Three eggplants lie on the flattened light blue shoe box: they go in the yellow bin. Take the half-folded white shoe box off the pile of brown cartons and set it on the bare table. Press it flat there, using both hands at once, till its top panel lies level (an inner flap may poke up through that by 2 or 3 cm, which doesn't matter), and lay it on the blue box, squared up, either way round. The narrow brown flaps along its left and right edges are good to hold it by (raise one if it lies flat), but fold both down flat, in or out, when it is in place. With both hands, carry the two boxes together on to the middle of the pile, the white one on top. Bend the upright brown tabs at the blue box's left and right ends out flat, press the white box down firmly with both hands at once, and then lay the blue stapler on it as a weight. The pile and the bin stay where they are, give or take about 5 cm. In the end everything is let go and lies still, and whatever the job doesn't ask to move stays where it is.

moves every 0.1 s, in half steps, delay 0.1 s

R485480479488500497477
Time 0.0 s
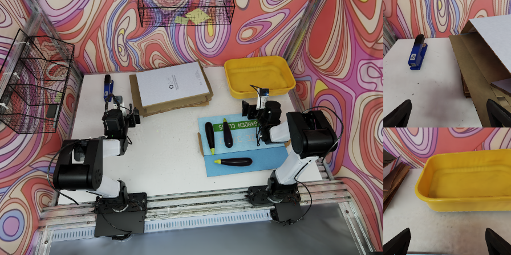C560 R568708406484534593599507514090 L422703390487538591599505513090

R471460460474502496477
R453438434462502493488
R445434424455504491500
R454474415443508490500
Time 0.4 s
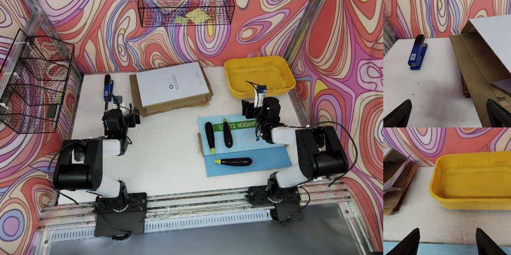C560 R560694399482540590598506517068 L422703390487538591599505513090

R465518405435512487500
R480544410437514485500
R482540409443514486500
R480520410449514486500
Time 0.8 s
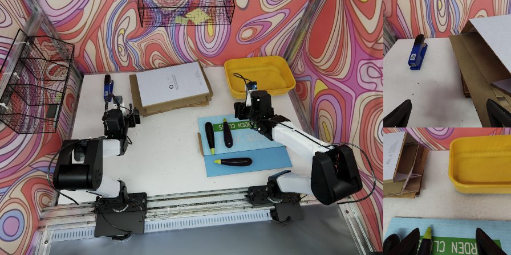C560 R551695388485564575599505515068 L422703390487538591599505513090

R478502420459512489500
R476502420461512489500
R479512422461514489500
R481520426461514489500
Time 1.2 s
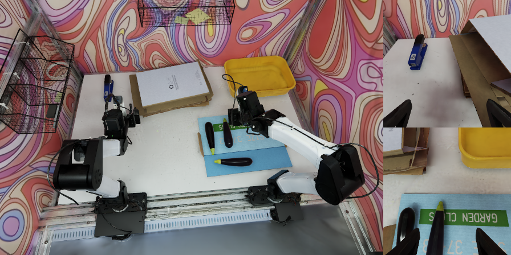C560 R543695376488578562599504514068 L422703390487538591599505513090

R496518450471512490500
R505520462477512490500
R506520472480512493500
R498520476484508493500
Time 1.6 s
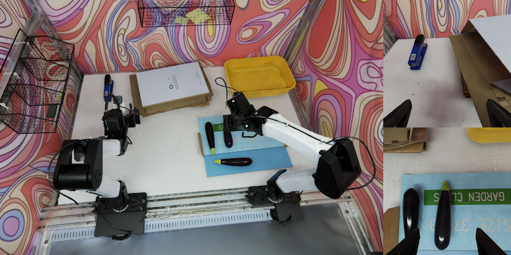C560 R542700369493586550599501511068 L422703390487538591599505513090

R495516482486506495500
R495510484490506497500
R495506488490506497500
R493506487492504497500
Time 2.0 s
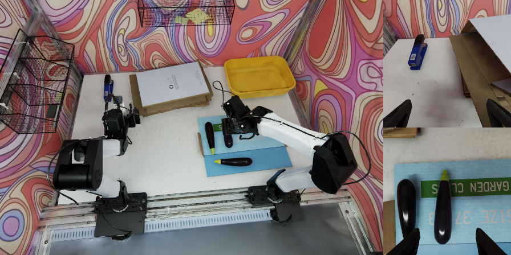C560 R541703367496589545600500509068 L422703390487538591599505513090

R491506489492504497500
R493506487492502499500
R495502492492502499500
R496498494
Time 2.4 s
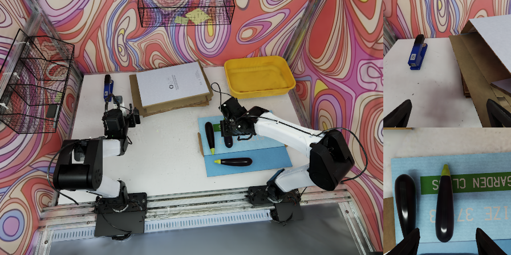C560 R540705365497591542600499508068 L422703390487538591599505513090

R496494496
R498494496
R498492498
R498492498
